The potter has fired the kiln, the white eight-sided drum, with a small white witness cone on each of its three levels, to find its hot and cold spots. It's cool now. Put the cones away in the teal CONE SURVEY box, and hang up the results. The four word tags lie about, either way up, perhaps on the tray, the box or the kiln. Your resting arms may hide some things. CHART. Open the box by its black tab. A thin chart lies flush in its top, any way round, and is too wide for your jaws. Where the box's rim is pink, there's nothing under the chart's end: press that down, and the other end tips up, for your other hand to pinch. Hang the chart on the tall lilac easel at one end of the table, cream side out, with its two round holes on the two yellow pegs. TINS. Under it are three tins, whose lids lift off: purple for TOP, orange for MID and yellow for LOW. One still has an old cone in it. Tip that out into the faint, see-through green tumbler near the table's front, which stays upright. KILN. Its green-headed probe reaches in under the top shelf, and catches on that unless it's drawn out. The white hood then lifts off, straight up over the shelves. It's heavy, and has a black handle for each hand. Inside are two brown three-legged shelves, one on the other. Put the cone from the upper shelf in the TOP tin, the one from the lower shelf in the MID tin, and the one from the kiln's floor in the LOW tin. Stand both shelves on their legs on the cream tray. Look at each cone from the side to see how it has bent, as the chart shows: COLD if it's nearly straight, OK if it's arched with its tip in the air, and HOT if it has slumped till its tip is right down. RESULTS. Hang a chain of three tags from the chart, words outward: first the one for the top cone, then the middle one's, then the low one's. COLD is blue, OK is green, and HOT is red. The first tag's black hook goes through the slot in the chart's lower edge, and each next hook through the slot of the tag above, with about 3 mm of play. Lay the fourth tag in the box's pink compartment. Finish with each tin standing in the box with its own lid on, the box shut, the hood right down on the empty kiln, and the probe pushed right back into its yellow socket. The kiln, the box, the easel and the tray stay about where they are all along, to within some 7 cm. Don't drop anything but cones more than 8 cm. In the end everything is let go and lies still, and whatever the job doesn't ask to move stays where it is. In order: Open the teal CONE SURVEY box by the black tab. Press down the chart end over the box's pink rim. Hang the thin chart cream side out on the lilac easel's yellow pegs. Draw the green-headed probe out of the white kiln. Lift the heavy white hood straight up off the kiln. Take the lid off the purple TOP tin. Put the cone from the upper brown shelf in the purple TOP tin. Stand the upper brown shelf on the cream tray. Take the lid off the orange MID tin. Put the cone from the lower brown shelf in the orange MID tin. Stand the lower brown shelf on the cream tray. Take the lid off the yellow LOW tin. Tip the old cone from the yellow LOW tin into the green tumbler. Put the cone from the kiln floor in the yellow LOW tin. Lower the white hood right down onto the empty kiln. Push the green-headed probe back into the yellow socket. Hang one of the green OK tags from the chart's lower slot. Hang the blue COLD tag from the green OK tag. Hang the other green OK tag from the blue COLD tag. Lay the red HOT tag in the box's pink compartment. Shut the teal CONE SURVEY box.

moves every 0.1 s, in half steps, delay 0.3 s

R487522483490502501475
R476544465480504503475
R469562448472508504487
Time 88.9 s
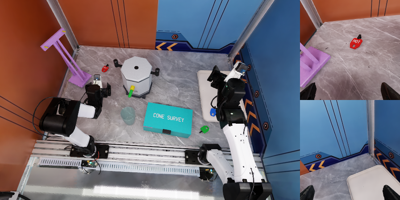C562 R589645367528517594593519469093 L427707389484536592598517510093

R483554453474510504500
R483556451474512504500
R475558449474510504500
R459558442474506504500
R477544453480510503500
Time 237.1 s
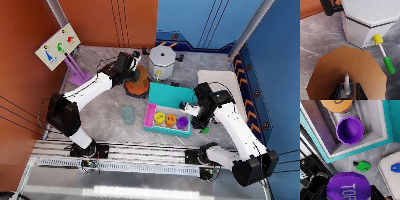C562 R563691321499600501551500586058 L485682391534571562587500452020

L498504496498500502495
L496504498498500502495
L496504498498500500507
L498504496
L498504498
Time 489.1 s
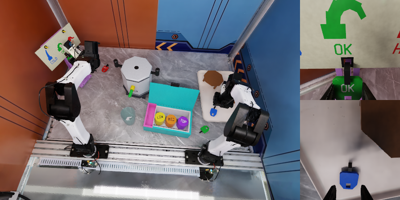C562 R604712355504599513595500470032 L394674407417537541545501589038

L496496504
L498494502
L498494502
L498496502
L498496502
L498496502
hold
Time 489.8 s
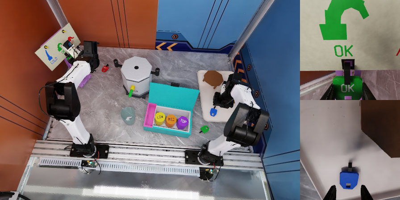C562 R604712355504599513595500470032 L393674407417537541545502589038

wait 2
L496498502
L494498504
L490500507
L490502507
L494502504
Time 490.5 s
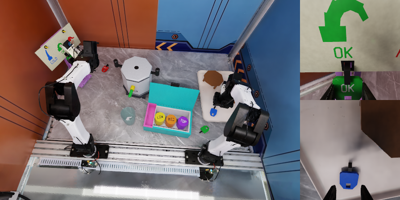C562 R604712355504599513595500470032 L392674408417537541545502589038

L498500504
hold
hold
L502502502
L502506502
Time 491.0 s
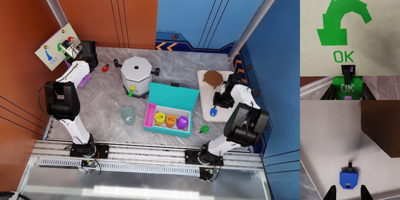C562 R604712355504599513595500470032 L391674408417537541545502589038

L502510502
L502514502
L502514500
L502512500
L502508498
L502506498
L502506496
L502506496
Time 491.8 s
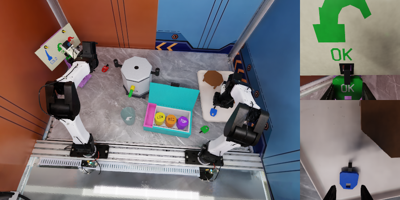C562 R604712355504599513595500470032 L391675409417536542545500589038

L502506496
L502504498
hold
hold
hold
L500502498500500500515
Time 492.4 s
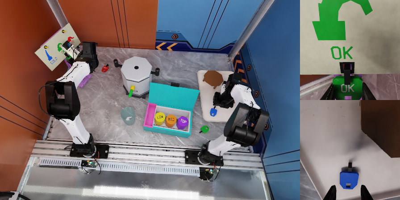C562 R604712355504599513595500470032 L391676408417536542545501589038

L500502498500500500516
L500502498500500500511
hold
hold
hold
L510492495
